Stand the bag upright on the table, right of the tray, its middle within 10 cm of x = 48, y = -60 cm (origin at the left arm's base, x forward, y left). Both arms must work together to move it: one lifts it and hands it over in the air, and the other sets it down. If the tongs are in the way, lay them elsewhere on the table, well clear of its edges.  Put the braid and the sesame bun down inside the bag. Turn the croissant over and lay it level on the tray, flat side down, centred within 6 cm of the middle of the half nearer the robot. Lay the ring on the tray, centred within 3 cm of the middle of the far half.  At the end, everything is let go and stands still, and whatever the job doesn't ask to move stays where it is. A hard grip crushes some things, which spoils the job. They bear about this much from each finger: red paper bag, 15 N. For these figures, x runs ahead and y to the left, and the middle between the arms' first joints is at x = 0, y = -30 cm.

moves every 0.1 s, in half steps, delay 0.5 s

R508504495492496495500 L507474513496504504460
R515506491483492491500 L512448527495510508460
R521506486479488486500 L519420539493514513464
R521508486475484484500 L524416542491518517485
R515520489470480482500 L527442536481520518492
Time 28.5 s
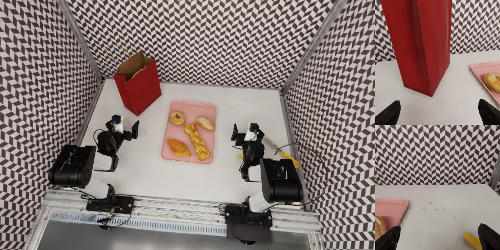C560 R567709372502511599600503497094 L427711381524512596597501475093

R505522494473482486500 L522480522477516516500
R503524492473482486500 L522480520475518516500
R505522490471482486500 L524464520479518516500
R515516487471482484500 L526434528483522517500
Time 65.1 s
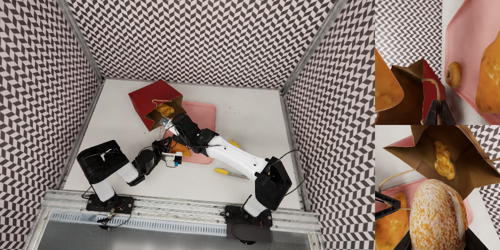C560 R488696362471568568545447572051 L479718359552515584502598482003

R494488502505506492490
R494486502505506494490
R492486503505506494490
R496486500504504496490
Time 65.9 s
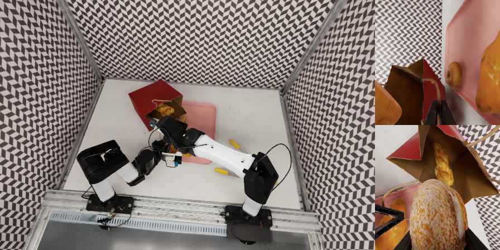C560 R481695362480566572541439568051 L479718359552515584502598482003

R508490501
R506490502
R504490500
R504490500
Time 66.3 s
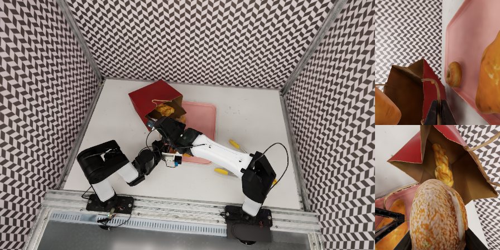C560 R480695362481566572541438567051 L479718359552515584502598482003

R502490500
R500490500
R500490500
R500492500
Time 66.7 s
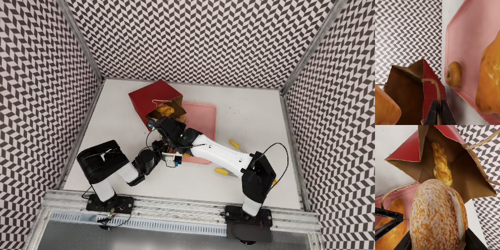C560 R480694362482566573541437566051 L479718359552515584502598482003

R500494498
R500494498
R500494498
R500494500
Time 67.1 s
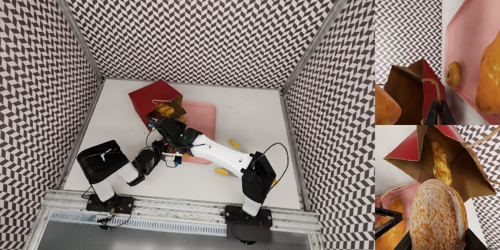C560 R481694362483566573541437566051 L479718359552515584502598482003

hold
hold
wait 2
R488512519498500502490
R477524540498502504490
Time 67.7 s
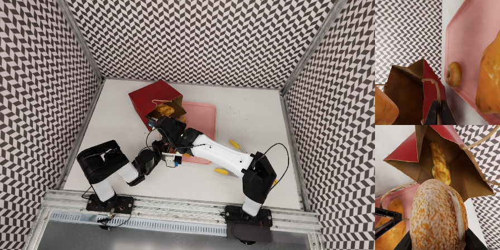C560 R481693362482565573541437566051 L479718359552515584502598482003

R465540561
R458562574494500502490
R467566561492498501490
R468558555494496500490
R468542549
R464536549
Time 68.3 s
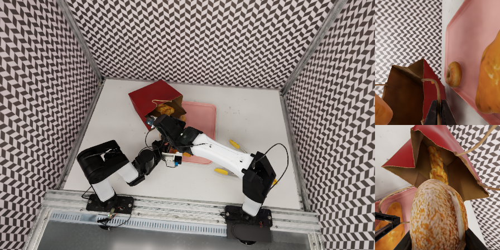C560 R479691364481564575543437565051 L479718359552515584502598482003

R472540544
R479544538
R483544534496496496490
R484540531
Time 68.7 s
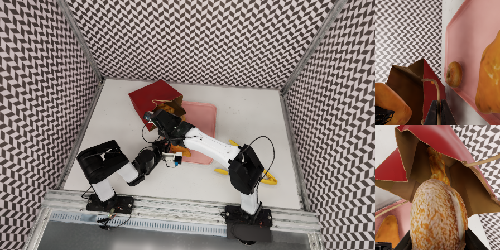C560 R475698372482565573545439565051 L479718359552515584501598482003

R484540529
R488542527496496496490
R488546525496496496490
R490546525496496496490
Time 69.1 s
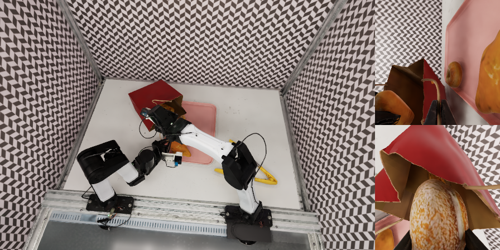C560 R471699377481565574545439565051 L479718359552515584501598482003

R492542521496496496490
R491538519496496496490
R493534517
R495536514
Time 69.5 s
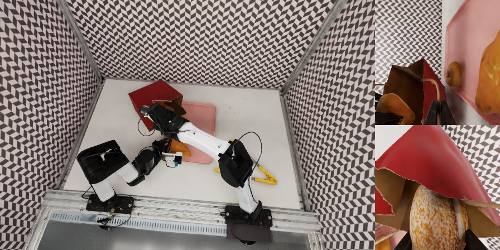C560 R469699380480564574546439565051 L479718359552515584501598482003

R497540512496498496514
R497542512496498496513
R499536510496498496510
R498524506
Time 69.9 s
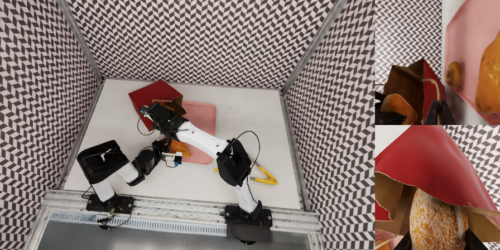C560 R468700381480564574545439565051 L479718359552515584501598482003

R498510502
hold
hold
hold
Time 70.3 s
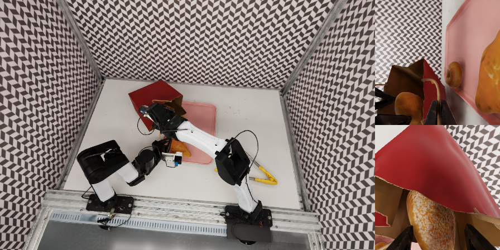C560 R468702382480565574545439566063 L479718359552515584501598482003

hold
hold
hold
hold
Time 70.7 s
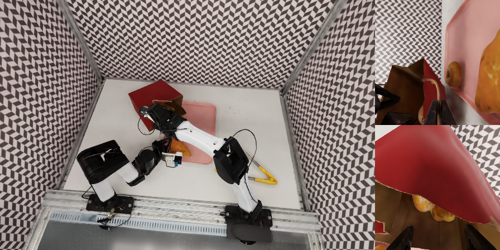C560 R468705383480566573544440567063 L479718359552515584501598482003

hold
hold
hold
hold
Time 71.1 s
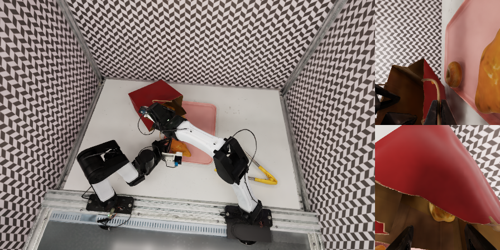C560 R468704383480566573544440567063 L479718359552515584501598482003

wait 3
R509490481
R515478465
R528464450
R535438439
R550412444507498513477
R565406455510496519477
R564420469510496519488
R561424491512492523500 L494482504496500498500
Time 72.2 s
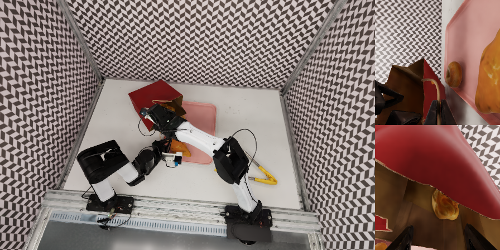C560 R469707382482568571542440568063 L479718359552515584501598482003

R565430505514488527500 L491464509492500495500
R573432506514484527500 L489450511485502493500
R546436504512486523500 L493468509486502495500
R543416505517480531500 L491466517476504496500
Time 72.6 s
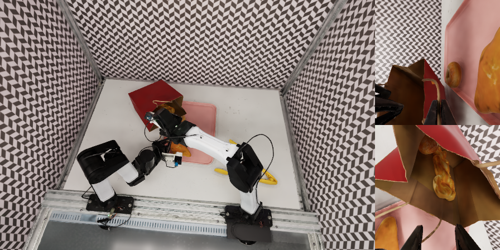C560 R477700373479567571543441568040 L479718359552515584501598482003

R547408506519476537500 L488456523468504497500
R552406502517472537500 L479428540463504491500
R549392506521474538500 L476420546461504487500
R518396501521472536500 L479452542455508492500
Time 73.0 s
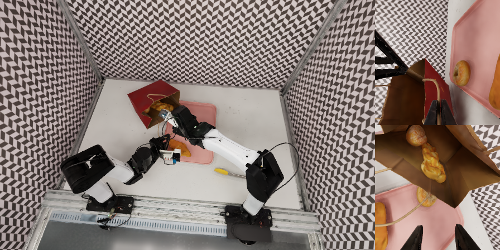C560 R490695373473563572547443567040 L477710360551513585506598482003

R503414494517472531500 L485476535453512494500
R495432490514476523500 L490490523457512495500
R497436490512478521500 L486486525459512493500
R497428492514482521500 L481480532461510491500
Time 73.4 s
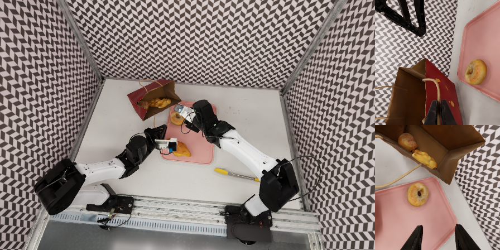C560 R501686376461555573551447568040 L473696366551515585513596475003

R499426492516484521500 L481478534465508491500
R497418492518486521500 L479478540465506489500
R498412494518486521500 L481478540465508487500
R498412494518488521500 L481480538467508489500
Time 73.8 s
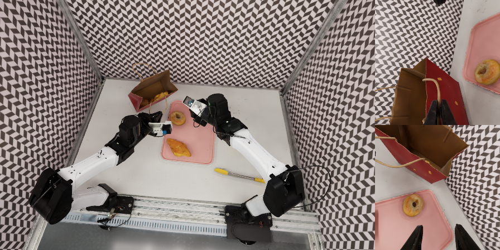C560 R504678378448546572552450570040 L469686374553524582518591462003

R498410496518488521500 L479478542467508487500
R496412494516488521500 L477478544465508487500
R496418494516490521500 L479480542469508486500
R496418494514490521500 L477480544469508484500
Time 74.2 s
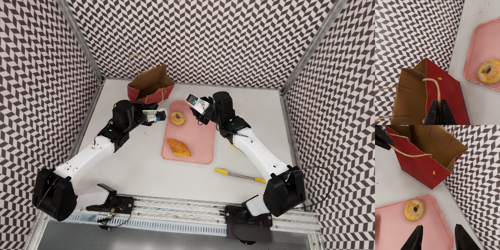C560 R504675379441542569551453572040 L464679382555530578522585452003

R498422496514490521500 L477480544466510483500
R498424496514492519500 L479482542471508484500
R498422498514490519500 L477480544471508484500
R496424496512490521500 L477480544468510483500
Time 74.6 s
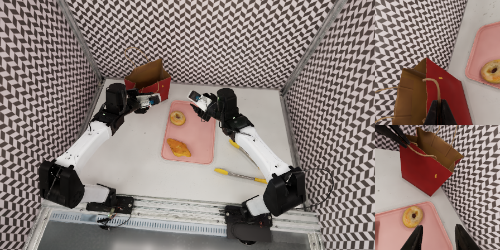C560 R504670380436536568551454573040 L459673392556536575527577442003

R498430498512490519500 L483482538473510484500
R498434500512490519500 L477476538473508484500
R496436500510490519500 L479474534470510482500
R496442500509492515500 L484478525475508484500
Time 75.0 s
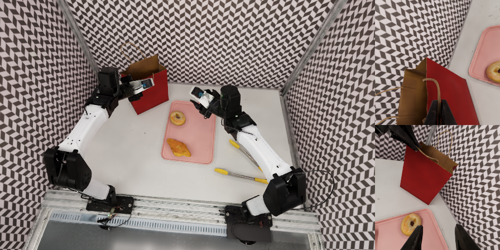C560 R504665380432531567551455573040 L454668401558540571531570436003

R498436498509490517500 L490464497477508486500
R498432498512490519500 L499450466475508486500
R500442498509490515500 L505450465481508488500
R498442498509490515500 L510448453483502485500
